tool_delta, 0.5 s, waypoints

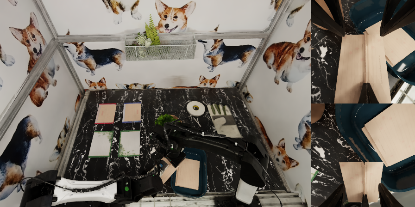R 66 773 299, -4 100 -1, 70 2 -71, 54. L 9 807 235, 47 71 52, 71 4 -70, 2. Camera 894, 0 77 64, 100 1 0

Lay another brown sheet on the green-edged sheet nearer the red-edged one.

R563552487496503452500 L510440484505508490498
